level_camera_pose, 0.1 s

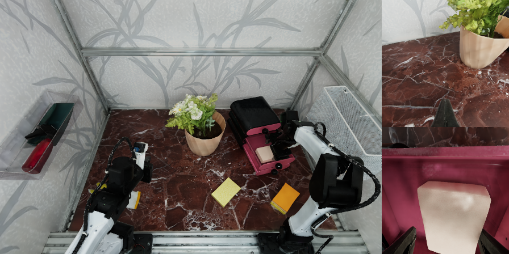R 376 772 499, -8 97 24, 23 26 -94, 76. L -168 675 394, 27 43 86, 95 -1 -30, 0. Camera 882, 0 77 64, 100 0 0
R594693375492597524523526406076 L458669349527543586595499470000

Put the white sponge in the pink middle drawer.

R594692378489592538523540411077
